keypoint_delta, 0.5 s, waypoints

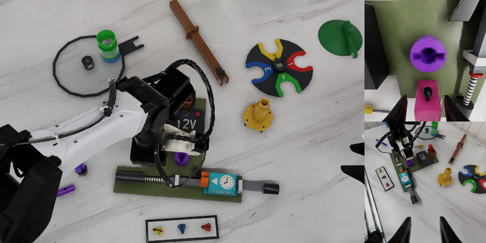R 293 629 212, -68 61 41, 51 0 86, 37. L -55 810 290, 1 100 1, -7 1 -100, 46. Camera 853, 1 91 41, 100 -1 0

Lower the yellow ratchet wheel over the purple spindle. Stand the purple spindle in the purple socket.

R460506555521535471533534495 L495436498504498492498500502
